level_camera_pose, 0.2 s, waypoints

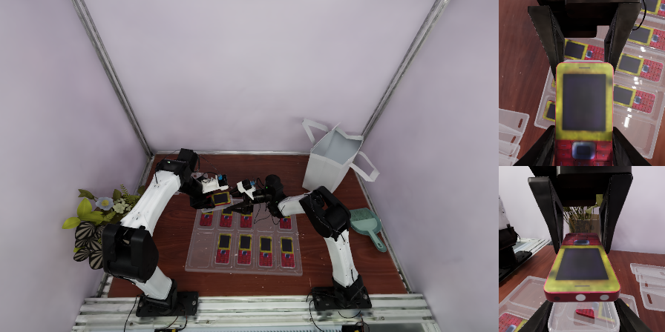R -59 745 447, -98 1 -21, -21 1 98, 54. L -123 707 431, 47 88 12, 21 2 -98, 52. Camera 903, 2 76 65, 100 -3 0
R485686362402501479479501598054 L469677358547588512521502402052

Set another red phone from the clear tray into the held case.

R484687362402501478478501598013 L469677358547588512521502402011
